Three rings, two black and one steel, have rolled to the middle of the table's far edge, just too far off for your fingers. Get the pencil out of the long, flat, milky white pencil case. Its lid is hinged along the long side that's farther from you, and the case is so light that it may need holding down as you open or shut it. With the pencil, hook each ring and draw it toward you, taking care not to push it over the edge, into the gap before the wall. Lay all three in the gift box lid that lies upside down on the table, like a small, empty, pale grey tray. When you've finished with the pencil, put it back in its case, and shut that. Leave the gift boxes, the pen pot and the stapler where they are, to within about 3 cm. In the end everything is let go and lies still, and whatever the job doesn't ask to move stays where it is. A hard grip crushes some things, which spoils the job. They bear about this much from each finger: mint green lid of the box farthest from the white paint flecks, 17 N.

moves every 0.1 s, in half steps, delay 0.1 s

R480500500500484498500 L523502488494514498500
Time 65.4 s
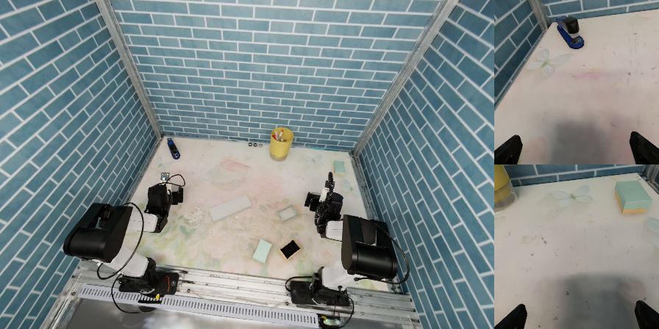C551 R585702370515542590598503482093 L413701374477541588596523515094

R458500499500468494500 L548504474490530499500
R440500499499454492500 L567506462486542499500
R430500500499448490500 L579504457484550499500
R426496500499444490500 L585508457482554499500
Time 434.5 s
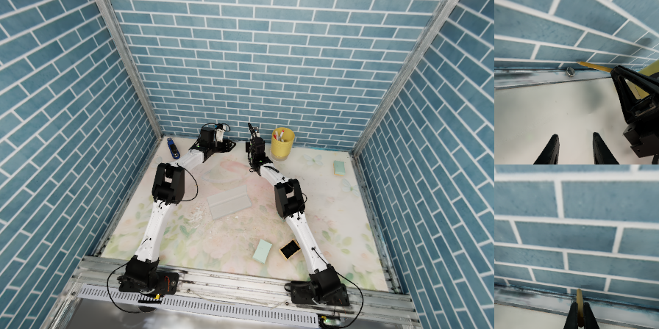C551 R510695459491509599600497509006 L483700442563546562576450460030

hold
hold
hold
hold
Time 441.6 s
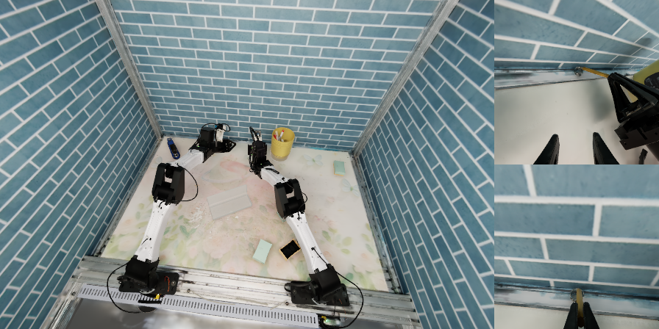C551 R515700458499509600600496502006 L483700442563546562576450460030

R494464502512498505496
R494478500508498503496
R494488500
R496494500
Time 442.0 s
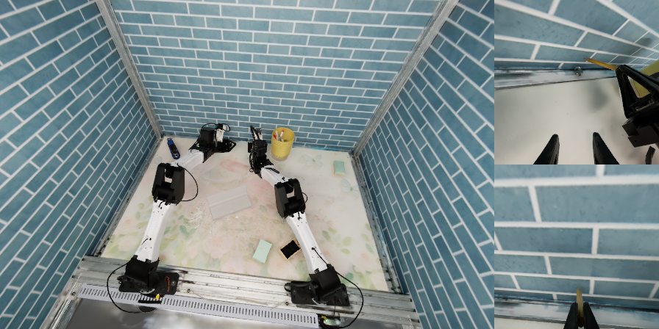C551 R515695459499503600600498501006 L483700442563546562576450460030

R496498500
R496498500
R496498500
R496498500
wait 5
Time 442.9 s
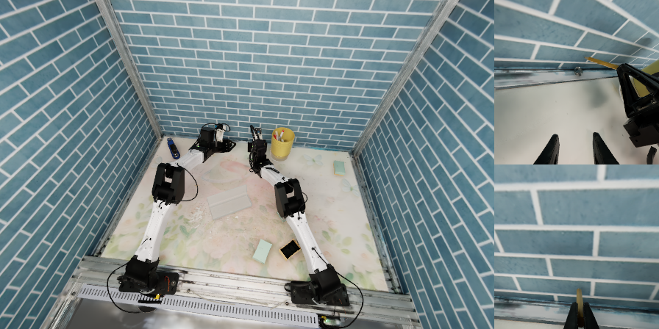C551 R515695459499503600600498502006 L483700442563546562576450460030

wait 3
R502496498
R502488498498500500496
R500486494494500500496
R499484490492500501496
R499482488486502501496
R501488484482502499496
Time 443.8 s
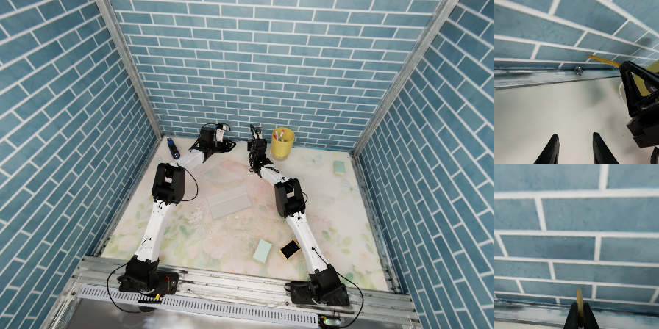C551 R514692459498502600600499502006 L483700442563546562576450460030

R499506482476502498496
R500526478470502496496
R500544478468502497496
R502552478465504495496
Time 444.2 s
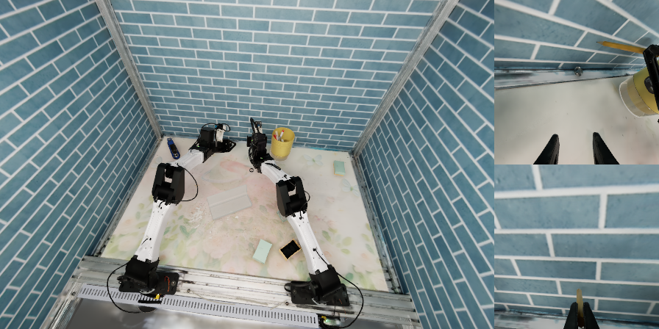C551 R513683458497502600600500503006 L483700442563546562576450460030

R503558482469504494496
R505560484471504494496
R507558485475504494496
R509558487478504496496
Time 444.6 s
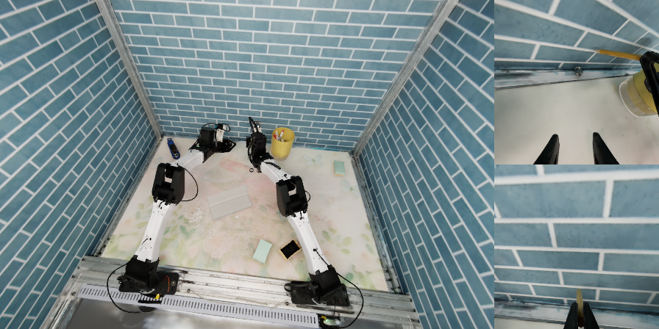C551 R513685457497508600600500503006 L483700442563546562576450460030

R509560487480504496496
R509568487479504494496
R511578487477504494496
R513586489475504494496
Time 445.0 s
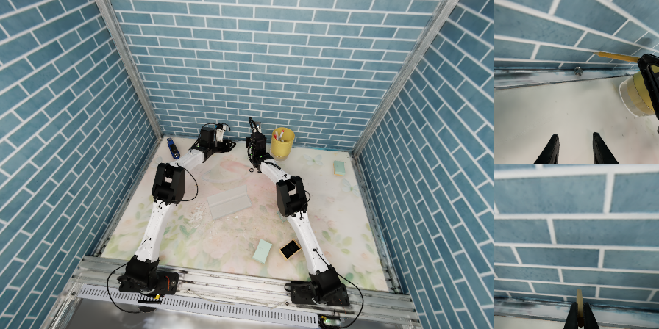C551 R513686457497510599600500503006 L483700442563546562576450460030

R515592489475506492496
R515596489475506492496
R517598489475506492496
R517604489473506492496
R519610490473506492496
R519612490473506492496
R521616490471506490496
R521620490471506490496
R521620490471506490496
R521618490471506492496
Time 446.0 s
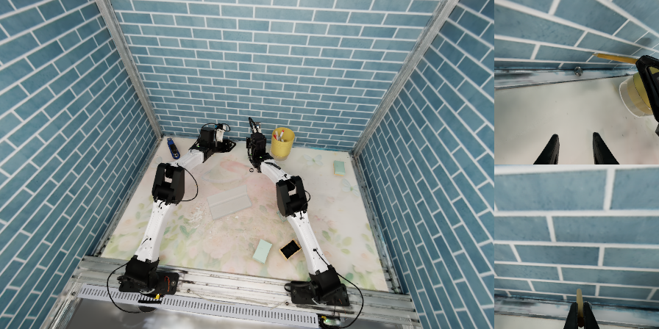C551 R513687457497510599600500503006 L483700442563546562576450460030

R521614490473506492496
R521612490473506492496
R519610490473506492496
R519610490473506492496
